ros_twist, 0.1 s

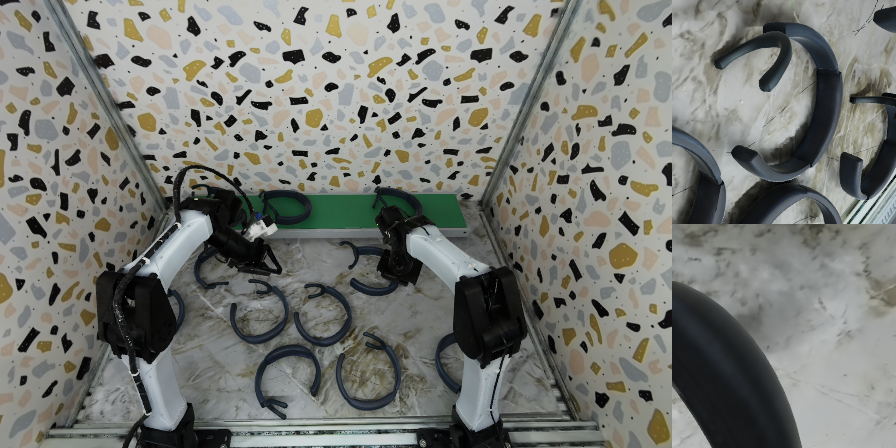R 364 -191 96, 13 -5 -99, -42 -91 -1, 20. L 343 133 178, -8 -65 -75, -32 -70 64, 41. Camera -144 -25 876, 68 0 -74, -1 -100 0

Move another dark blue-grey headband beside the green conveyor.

right_twist: {linear: {x: 0.194, y: -0.126, z: -0.066}, angular: {x: -0.05, y: -0.02, z: -0.05}}
right_gripper: {position: 0.000}
left_twist: {linear: {x: -0.115, y: 0.247, z: -0.036}, angular: {x: 0.38, y: -0.88, z: -0.62}}
left_gripper: {position: 0.054}
